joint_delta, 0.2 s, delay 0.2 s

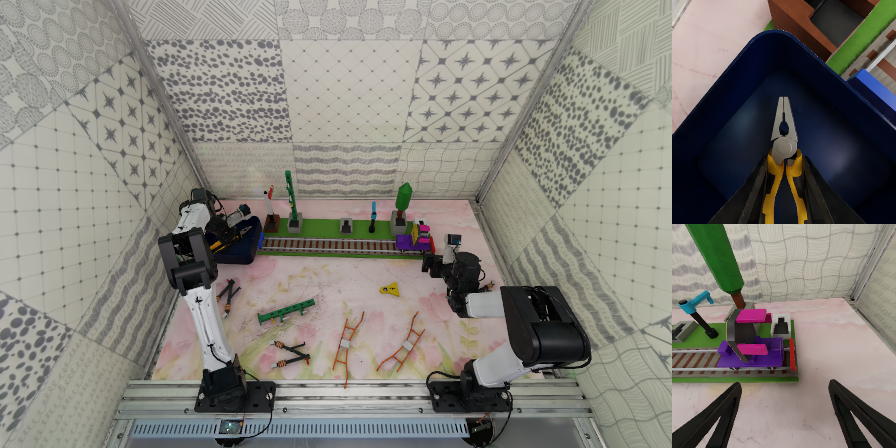R joints 1 89 23 43 -1 2, 394 -297 96, 92 2 -39, 0 -100 -5, 92. L joints 18 139 117 -53 18 67, 516 420 38, 33 -23 -92, -75 -65 -10, 36. Camera -135 44 878, 64 0 -76, 0 -100 0

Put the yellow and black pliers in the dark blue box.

L498503499512496497464
